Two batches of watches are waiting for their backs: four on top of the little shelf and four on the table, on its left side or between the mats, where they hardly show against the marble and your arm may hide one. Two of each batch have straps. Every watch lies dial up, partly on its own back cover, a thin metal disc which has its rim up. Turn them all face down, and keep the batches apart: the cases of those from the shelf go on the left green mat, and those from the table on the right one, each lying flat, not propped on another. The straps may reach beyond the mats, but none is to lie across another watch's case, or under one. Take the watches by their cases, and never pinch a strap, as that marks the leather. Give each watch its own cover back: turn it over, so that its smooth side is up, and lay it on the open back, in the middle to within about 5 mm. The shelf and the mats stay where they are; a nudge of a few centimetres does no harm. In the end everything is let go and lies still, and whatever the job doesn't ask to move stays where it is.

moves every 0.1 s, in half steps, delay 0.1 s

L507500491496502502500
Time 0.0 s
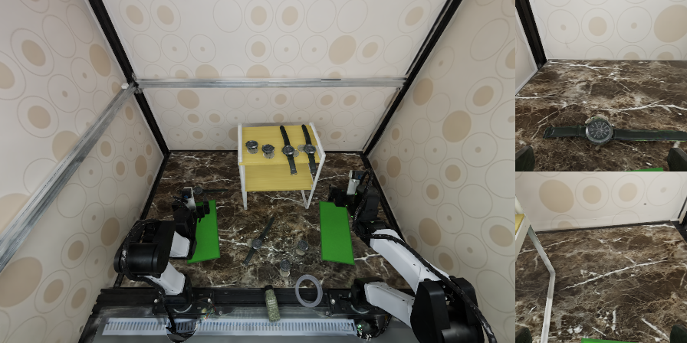C550 R585674375503538593600503495094 L432692375488518598599506511094

L512500484491506505500
L523500471479512511500
L532500464470520516500
L545512454458526519500
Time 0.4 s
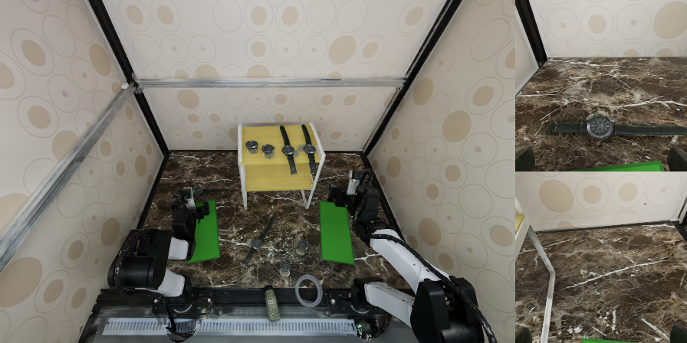C550 R585674375503538593600503495094 L433688372490521597599509509094

L554532445448528523500
L563540440442530523500
L566538433441530525500
L566534427443528525500
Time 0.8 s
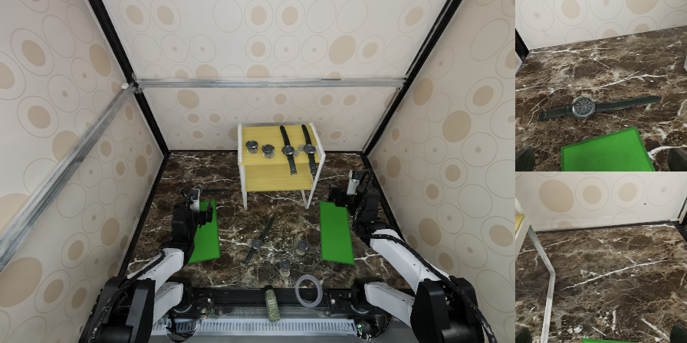C550 R585674375503538593600503495094 L442689363501538592598518491094

L563530424443526527500
L537528441454516522500
L533522441457514524492
L537516437459514523492
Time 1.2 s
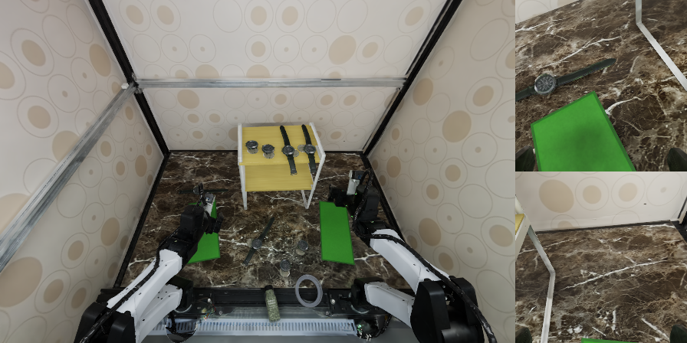C550 R585674375503538593600503495094 L452692354509559581594523473091

L532504452470512520495
L536498451470510518494
L538500447466510520495
L533496458472508518500
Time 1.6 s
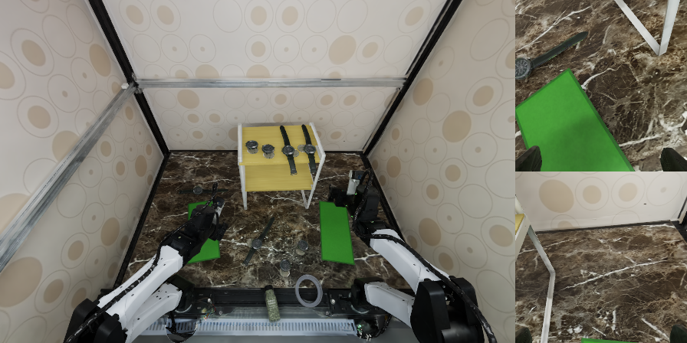C550 R585674375503538593600503495094 L461692346512571569587526459082

L537494457472508518494
L536500451466508520494
L533494458474506515500
L539490459472508516494
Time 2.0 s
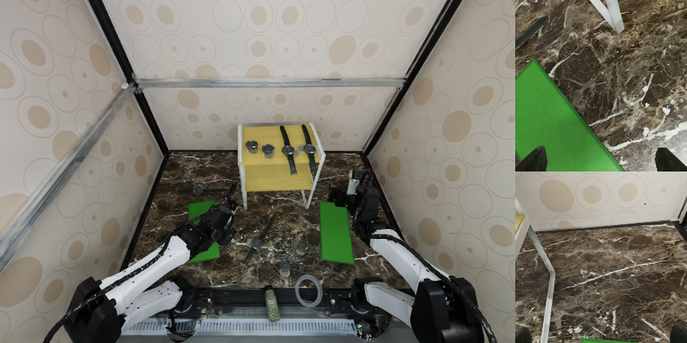C550 R585674375503538593600503495094 L471692340512582556580525446076

L541494455468508520494
L536494463474508517500
L544494462472508518494
L545496460468510520494
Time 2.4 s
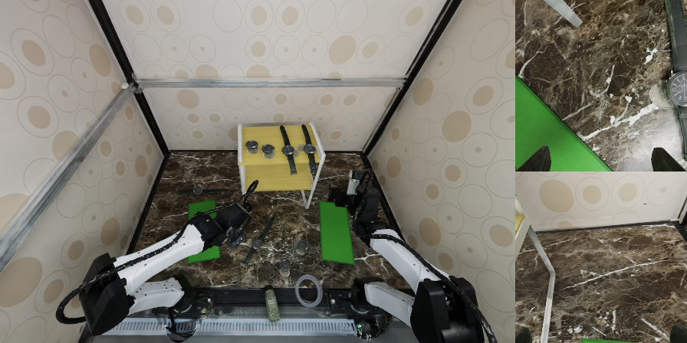C550 R585674375503538593600503495094 L478692335509589545575524438069

L544496466472510518500
L550498468470512516500
L552500467466512518500
L549500472468512518500
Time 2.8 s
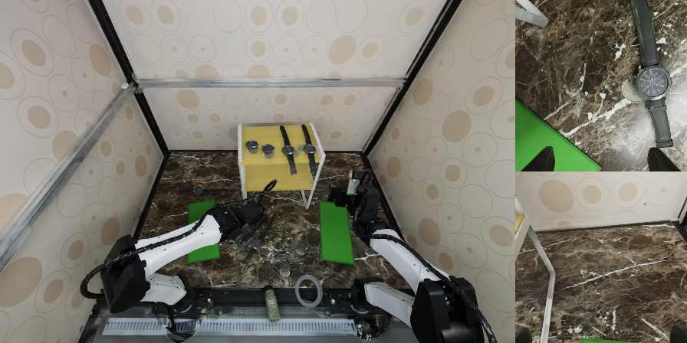C550 R585674375503538593600503495094 L489692332504595532568520429066

L552506479464516519500
L544512482462516521500
L533508486468514518500
L521520489468518520500
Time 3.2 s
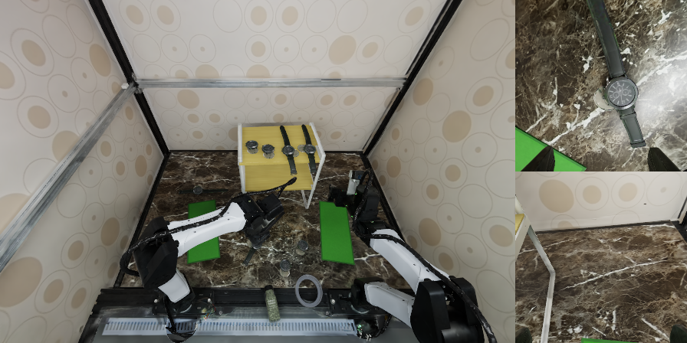C550 R585674375503538593600503495094 L500694334501598518562514423066

L506524487466518520500
L503522492470518518500
L495526489476512515500
L484522484481510512500
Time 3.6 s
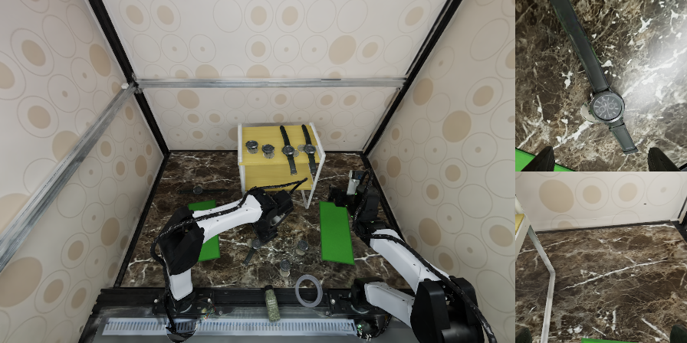C550 R585674375503538593600503495094 L504698334495600508556509417066

L484518484487506510500
L484518486489506509500
L482522488489504509500
L480526486489502509500
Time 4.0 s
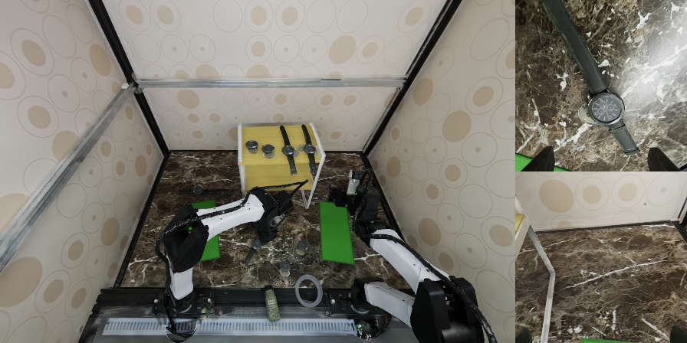C550 R585674375503538593600503495094 L504700334495600506553508416066

L480530486489502509500
L480530484491502509500
L482522486491502509500
L482516486491502509500
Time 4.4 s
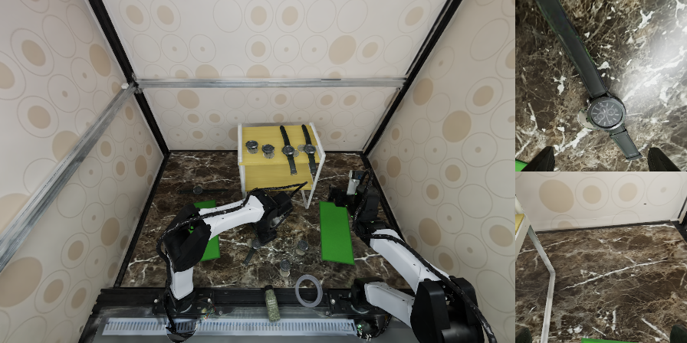C550 R585674375503538593600503495094 L503702334495600505553507416066

L484512488491500509500
L482510486491500509500
L482510486491500509500
L482510486491500509500
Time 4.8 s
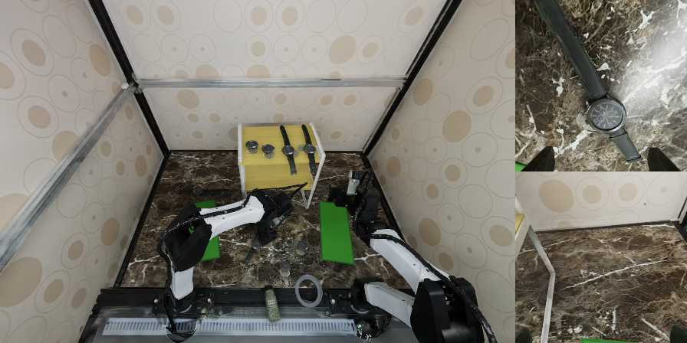C550 R585674375503538593600503495094 L503703334495600505553507416066

L482508486491500509500
L484506488493500507500
L489502491495502505500
L493500495
